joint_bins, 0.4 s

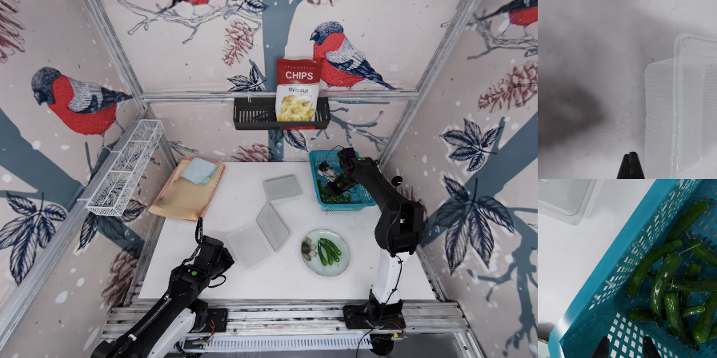R joints 7 118 106 -63 -10 -27, 450 -215 126, 23 23 -95, 59 -81 -5, 21. L joints -22 44 17 -26 2 -57, 199 214 46, 53 -25 -81, 40 -77 50, 0. Camera -107 60 898, 64 -1 -77, -2 -100 0

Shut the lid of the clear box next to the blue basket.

131 117 111 125 95 81 32 128 128 128 128 128 128 0
